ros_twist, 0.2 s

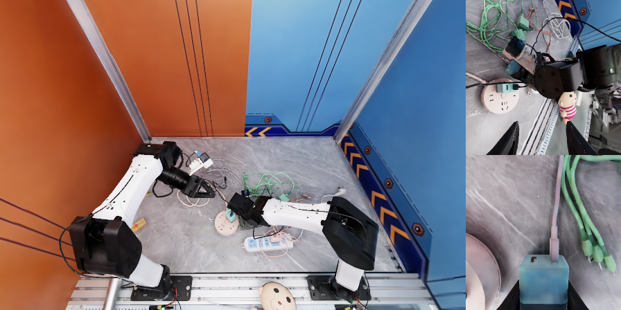R 233 -9 18, 28 4 -96, 20 -98 1, 39. L 246 140 237, -13 -80 -58, -57 -41 71, 49. Camera -57 57 793, 65 0 -76, 0 -100 0

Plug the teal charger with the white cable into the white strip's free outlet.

right_twist: {linear: {x: -0.020, y: -0.029, z: 0.103}, angular: {x: -0.11, y: 0.03, z: -0.01}}
right_gripper: {position: 0.000}
left_twist: {linear: {x: 0.000, y: 0.001, z: -0.002}, angular: {x: 0.00, y: 0.00, z: 0.00}}
left_gripper: {position: 0.050}
